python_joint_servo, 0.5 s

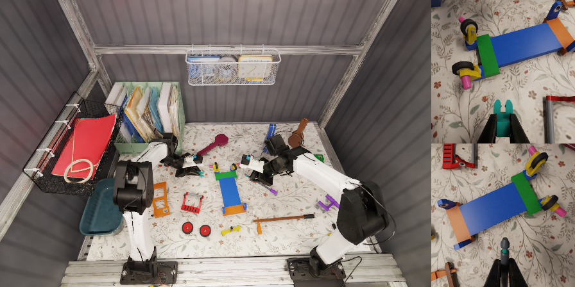R joints 21 96 72 -45 -26 -47, 319 -100 126, 12 52 -85, 96 -28 -3, 7. L joints -6 118 86 -56 46 94, 378 140 83, -5 -72 -69, -99 14 -8, 12. Camera -107 67 894, 63 -1 -78, -2 -100 0
right.servo_j([0.371, 1.673, 1.252, -0.794, -0.446, -0.812])
right.gripper.move(0.007)
left.servo_j([-0.102, 2.063, 1.506, -0.975, 0.796, 1.640])
left.gripper.move(0.012)

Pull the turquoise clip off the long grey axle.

right.servo_j([0.453, 1.817, 1.352, -0.951, -0.191, -0.828])
right.gripper.move(0.000)
left.servo_j([-0.064, 2.237, 1.560, -1.006, 0.748, 1.747])
left.gripper.move(0.000)
